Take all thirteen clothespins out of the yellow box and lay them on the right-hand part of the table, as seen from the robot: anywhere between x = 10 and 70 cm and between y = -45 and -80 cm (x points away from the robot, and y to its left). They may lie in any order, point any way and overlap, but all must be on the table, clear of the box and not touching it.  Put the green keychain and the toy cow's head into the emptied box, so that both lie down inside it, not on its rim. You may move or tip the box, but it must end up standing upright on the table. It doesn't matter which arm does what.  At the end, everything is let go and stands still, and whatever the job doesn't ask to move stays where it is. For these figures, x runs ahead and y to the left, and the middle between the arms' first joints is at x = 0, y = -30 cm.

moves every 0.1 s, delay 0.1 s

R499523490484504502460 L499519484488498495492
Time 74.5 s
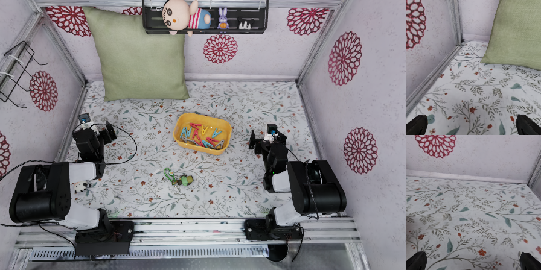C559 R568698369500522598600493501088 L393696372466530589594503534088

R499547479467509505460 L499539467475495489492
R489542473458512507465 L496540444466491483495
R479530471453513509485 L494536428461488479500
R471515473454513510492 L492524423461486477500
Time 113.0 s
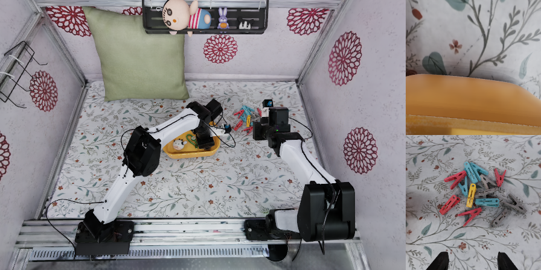C559 R562693370494573568600501508046 L508723366515599502521499402047

hold
hold
hold
hold
L495495495498500502518
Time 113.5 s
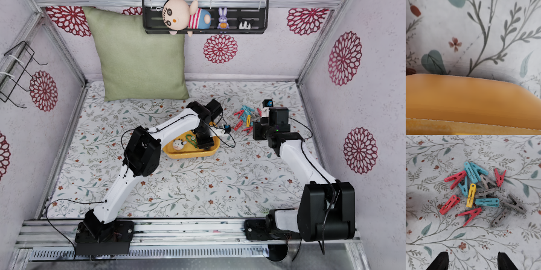C559 R562693370494573568600501508046 L508723365515599502521499402047

L491490490495500504518
L494472493497500503516
L500454498500500500500
L509434507509500491500
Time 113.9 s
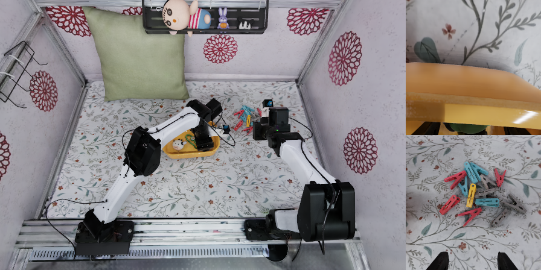C559 R562693370494573568600501508046 L506720364511599499521496402063

L514424512516501484500
L502427499520501480500
L494419492525501474500
L487430485522500478500
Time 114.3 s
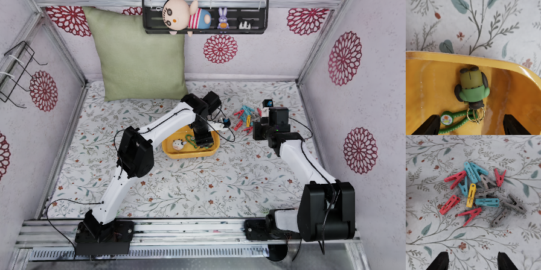C559 R562693370494573568600501508046 L504709362517598505521501402063

L490442487518500482500
L502463498513501486500
L505482501507501491500
L509486504505501493500
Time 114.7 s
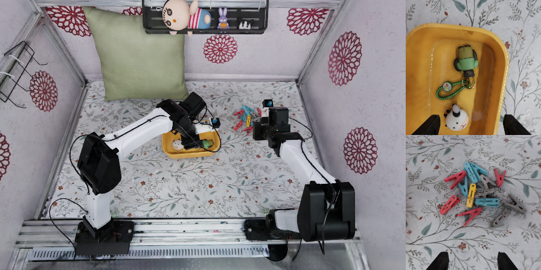C559 R562693370494573568600501508046 L497696356527595517522511403063

L509484504505501493500
L509484503505501494500
L509484503505501494500
L507485501504501494500
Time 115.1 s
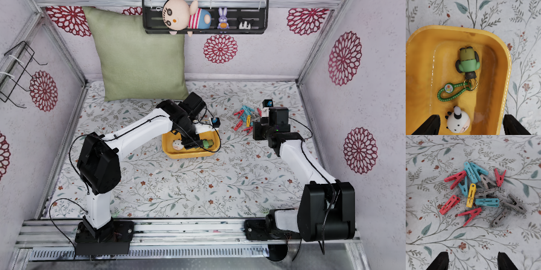C559 R562693370494573568600501508046 L498696357529594518523512403063

L505487500503501495500
L503488498502501497500
L502492499
L501497499
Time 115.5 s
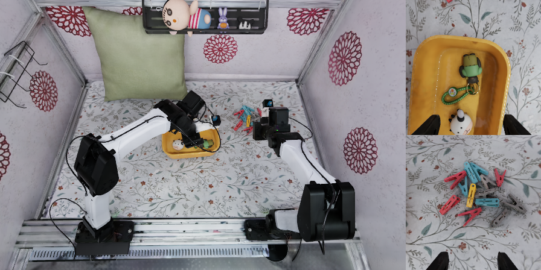C559 R562693370494573568600501508046 L499693358533592521523514404063

hold
hold
hold
hold
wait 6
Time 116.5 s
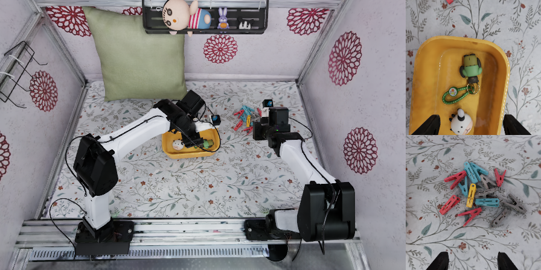C559 R562693370494573568600501508046 L499692357533592521523514404063

hold
hold
hold
hold
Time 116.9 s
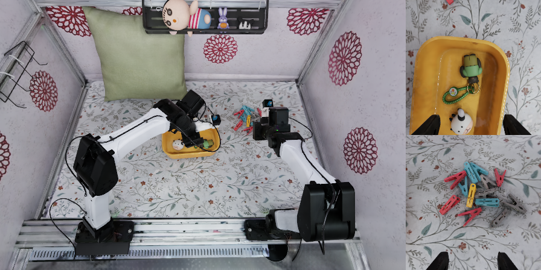C559 R562693370494573568600501508046 L499692357533592521523514404063

done
